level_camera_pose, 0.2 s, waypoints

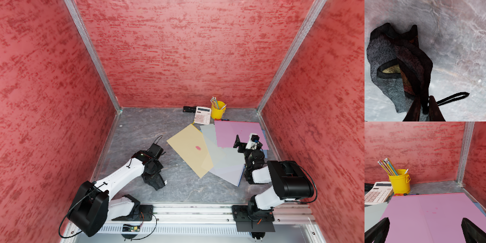R 385 749 493, 11 4 99, 99 3 -11, 91. L -142 839 319, 8 98 18, 77 -17 62, 9. Camera 897, 1 77 64, 100 -1 0
R596687373511504599599503489091 L464710330508598518577483562009

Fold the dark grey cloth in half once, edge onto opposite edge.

L465709330508598519576481562000
